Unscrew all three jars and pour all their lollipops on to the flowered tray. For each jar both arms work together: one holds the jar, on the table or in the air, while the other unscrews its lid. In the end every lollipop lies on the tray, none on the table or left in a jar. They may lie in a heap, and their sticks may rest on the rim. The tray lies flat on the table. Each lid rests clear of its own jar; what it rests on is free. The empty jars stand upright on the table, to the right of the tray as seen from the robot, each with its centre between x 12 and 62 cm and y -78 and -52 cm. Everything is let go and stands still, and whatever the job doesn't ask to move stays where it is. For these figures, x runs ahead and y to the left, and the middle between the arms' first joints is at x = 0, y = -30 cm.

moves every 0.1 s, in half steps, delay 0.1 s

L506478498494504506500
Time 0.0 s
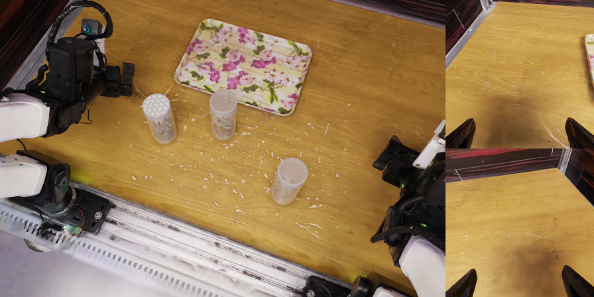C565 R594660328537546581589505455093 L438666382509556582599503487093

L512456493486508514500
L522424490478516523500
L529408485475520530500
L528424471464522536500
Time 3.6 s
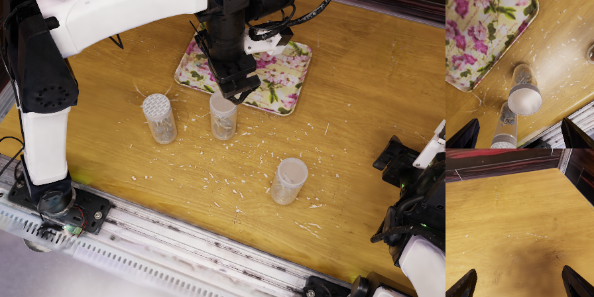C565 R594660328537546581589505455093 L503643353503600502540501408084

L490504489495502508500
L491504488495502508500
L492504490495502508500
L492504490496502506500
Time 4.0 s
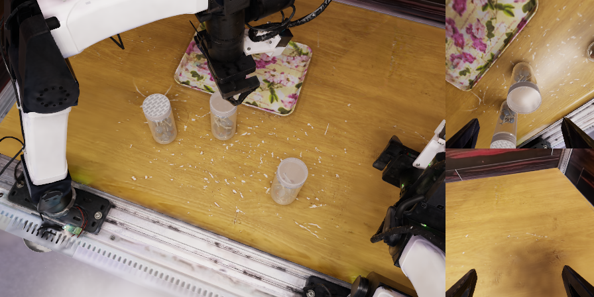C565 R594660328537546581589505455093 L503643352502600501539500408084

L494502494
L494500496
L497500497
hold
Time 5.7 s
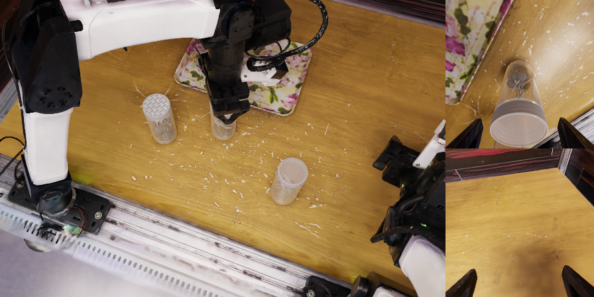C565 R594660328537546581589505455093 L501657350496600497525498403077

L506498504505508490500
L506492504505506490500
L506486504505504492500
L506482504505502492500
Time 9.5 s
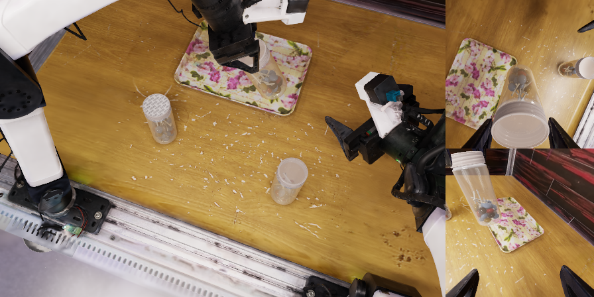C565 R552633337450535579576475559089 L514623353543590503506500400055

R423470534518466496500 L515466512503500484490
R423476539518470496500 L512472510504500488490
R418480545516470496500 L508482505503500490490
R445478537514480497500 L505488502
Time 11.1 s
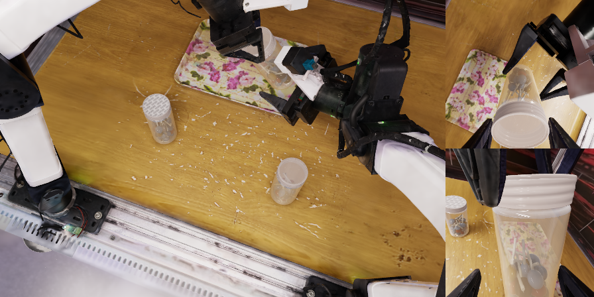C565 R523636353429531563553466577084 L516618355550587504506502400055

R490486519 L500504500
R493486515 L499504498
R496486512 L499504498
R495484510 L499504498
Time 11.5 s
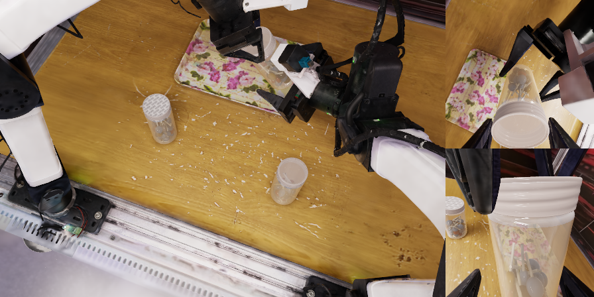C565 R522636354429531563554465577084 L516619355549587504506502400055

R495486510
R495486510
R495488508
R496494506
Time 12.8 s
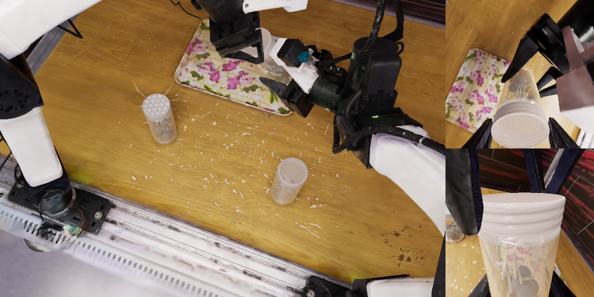C565 R521634355429530564554465576054 L516619355549587504506501400055

R501500497500500500460
R501500497500500500460
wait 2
L501500502476460498490
R502502499 L501500502452418496490
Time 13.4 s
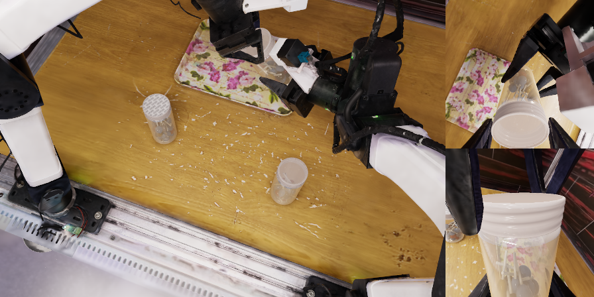C565 R521634355429529564554465576054 L516619355549587504507501400055

L500500500431382493490
R504504499 L500500500421364493490
R504506499 L500500500414354493490
R504508499 L500500500414352491490
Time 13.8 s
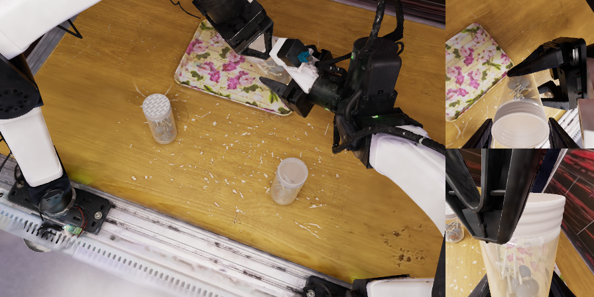C565 R521634355429529564554465576054 L515619355549587504553474420055

R506510498 L500500500412350492490
R506512498 L500500500412348492490
R506514498 L500502500412348492490
R506516498 L500502500410348492490
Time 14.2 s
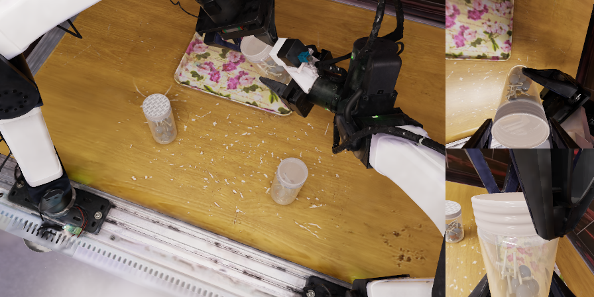C565 R521634355429529564554465576054 L514620355550587504586451488055

R506518498 L496496501435388496490
R506520498 L494492500459430498490
R506516498 L491488499477464500490
R504516499 L491488499487480500490
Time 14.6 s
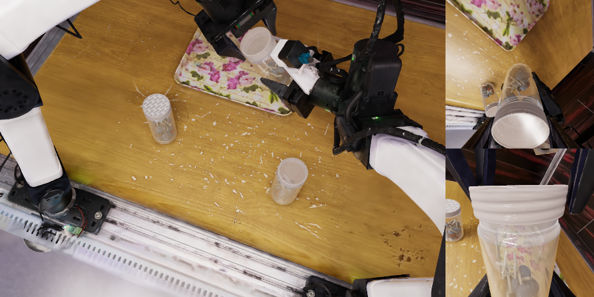C565 R522635356430529565555465576054 L514619354550586505576453545055

R503518497 L491492499492488503490
R503518497 L493496498494492502490
R502518495 L493496498494496502490
R502516495 L493496498494496502490
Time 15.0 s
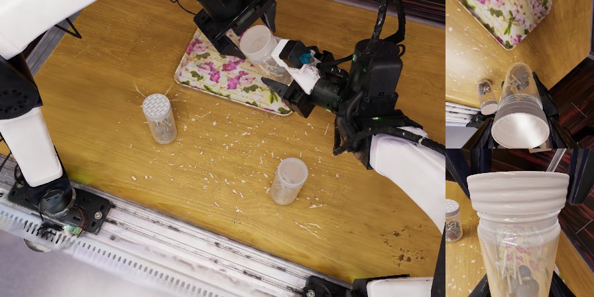C565 R522635356430529565555464576054 L514619354550586505573454550055

R501516496 L493496498
R501512497 L494498500
R499506498 L494504500
L496508501
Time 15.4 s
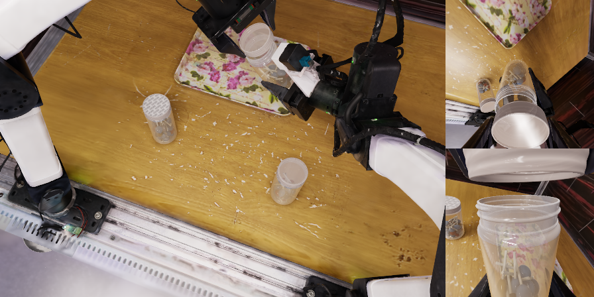C565 R523637355429530564555466576054 L513617354551586505573454551055

L498508501
L501508502
L503506501
L503506501
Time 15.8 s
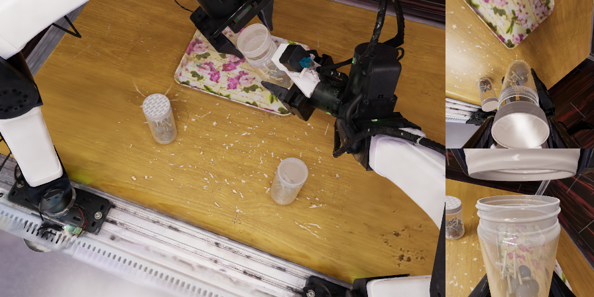C565 R522637355429529564554465577054 L513617354550587504573456552055

L503506501
L503506501
L503506501
L503506501
L503506501
L503504501
L503504501
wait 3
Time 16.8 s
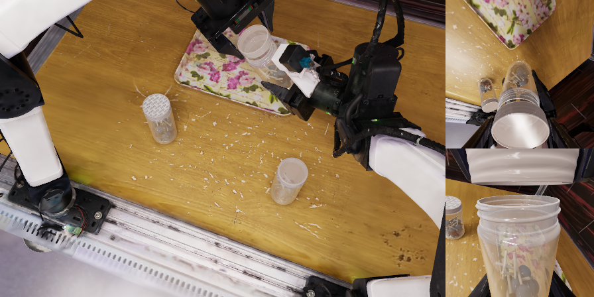C565 R522637355429529564554465577054 L513618354549587504573456553055

hold
R487514511489500506490 L473488501504504505490
R472528523479500514490 L445478501504508511490
R457538535471500519490 L418486502505510515490
R447528541472500523490 L401496498506512517490
R442510546475500524490 L390508491505514519490
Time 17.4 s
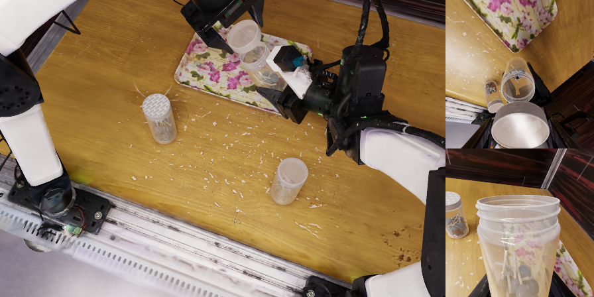C565 R519645357427534559555477580054 L507617356546589504575459551055

R461492538486502520490 L416504486505514515490
R456496537485504518490 L421510486505514513490
R446504539483504519490 L419522489505514513490
R432516546478504521490 L403534491504514516490
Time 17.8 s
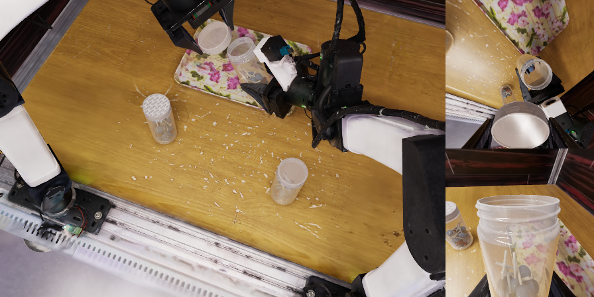C565 R513649362424535555556492582054 L495619356540592503580464547055

R449510540483504517490 L423520492506512511490
R450510539482506515490 L426520491506512511490
R445508543484506514490 L426526491506514511490
R429514551480506516490 L413540493505512513490
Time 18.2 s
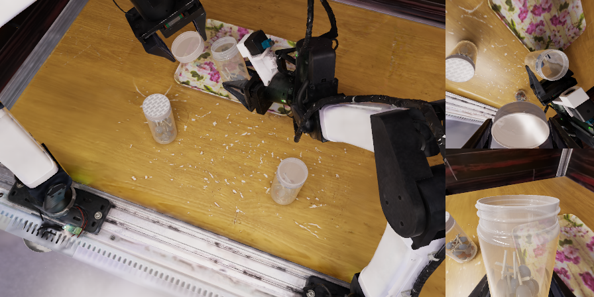C565 R504654366422536551556506583054 L484624355535594501584469545055

R444512539485506512490 L430528496508512510490
R449512536485508512490 L435526496509512507490
R450510537485508512490 L433530497509514507490
R437512544483506512490 L418542498506514511490
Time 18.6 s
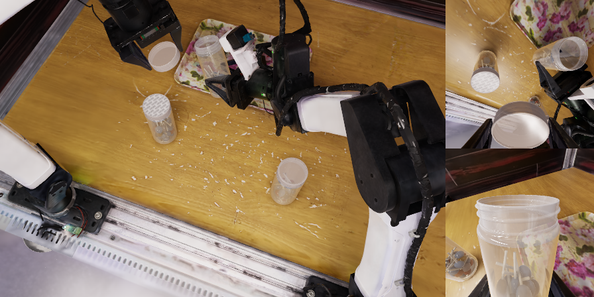C565 R495659370420537547556517581054 L473630355530595500587473542055

R451506535489506510490 L439530497507512508490
R461506527490506508490 L444532497507514508490
R468504524490506508490 L439538497508514510490
R466502529492506507490 L428544496506512511490
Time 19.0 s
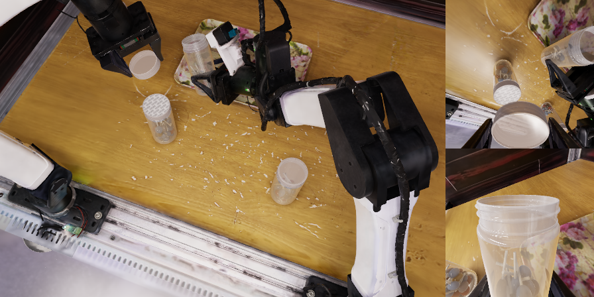C565 R488663374419537545556525579054 L464636356526597500589476539055

R474500522465518521490 L424550496507514512490
R482496515438530535490 L427552497507516512490
R491494512430534540490 L435548496506516511490
R494492513415540548490 L437550497507516512490
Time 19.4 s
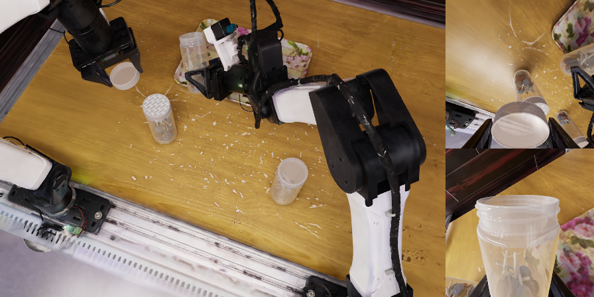C565 R485664376419537545558543569054 L453645356521598499591481537055

R494492513403544556490 L437554497509518512490
R492492513417538547490 L447546496508516510490
R492492513407542553490 L448550498506516511490
R492492513396548559490 L449556499507516512490
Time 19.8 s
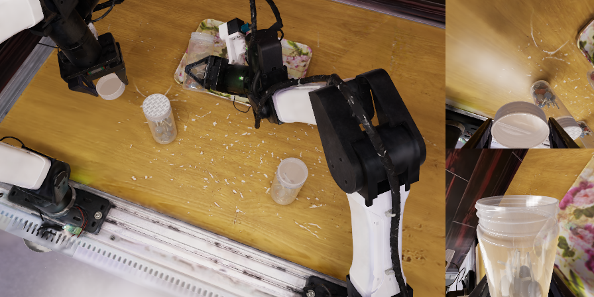C565 R485664376419537545553578532054 L444653356516599499593485533055

R494494513417538547490 L459544498506514511490
R493494511433530539490 L461548497506514511490
R493494511447526530490 L462550501506514511490
R493492511453524528490 L457564499505512513490
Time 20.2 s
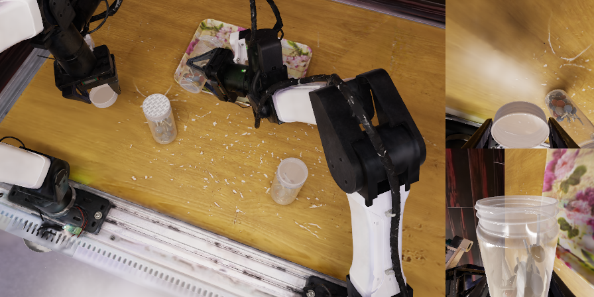C565 R486664377418537544536593489054 L439661356513599499595488529055

R493490511455522527490 L459566498503512514490
R494488513456522526490 L468564499502512512490
R494484513456522525490 L473562501502512512490
R493484511468516518490 L481542501503510509490
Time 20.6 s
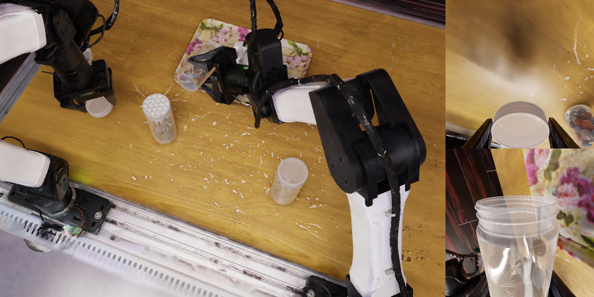C565 R486664377418537544522591465054 L434671356508600499597493525055

R494480513470516517490 L484538502503508509490
R494476513473516518490 L485534499503508508490
R494474513476514517490 L485534495501506508490
R494470513476514517490 L486532490499506509490
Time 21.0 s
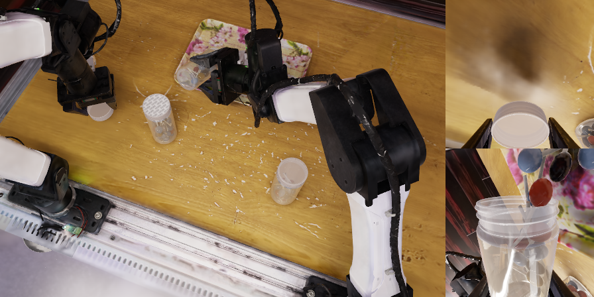C565 R486665376418538544512585449054 L433676357506600500597494522055

R494468513478514516490 L487528492498506507490
R494464513478514516490 L488528491498504507490
R494464513483512512490 L490524489498504507490
R494460513482512515490 L490522489498504507490
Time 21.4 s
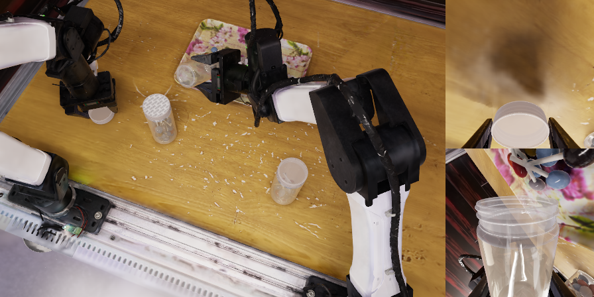C565 R486665376418538544503578438054 L432680357504600501598496521055

R494454513478514516490 L490522489498504507490
R493452511478514516490 L491524486498504507490
R493452511486510514490 L491518486496504506490
R493452511495508508490 L491512486498504505490
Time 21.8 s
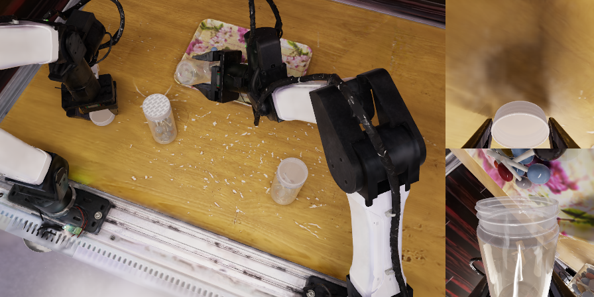C565 R486665376418539543495570428054 L432682358503600501598497521055

R493452511502506506490 L491508488498504505490
R493452511506504504490 L493506486498504505490
R494452513508504504490 L492506484496504506490
R493452511508502504490 L492506484496504506490
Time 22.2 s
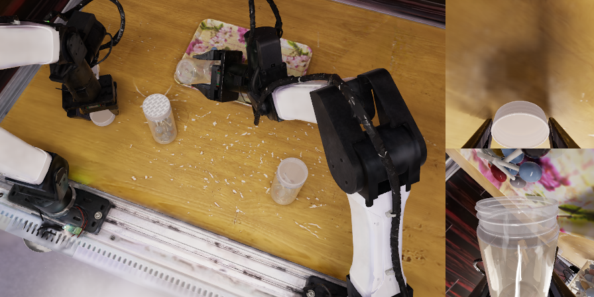C565 R486665376419539543493567426054 L432683358503600501598497521055

R493458511508502504490 L493504486497504503490
R495472508 L494504489
R499492503 L497500492
R500506500 L498500494
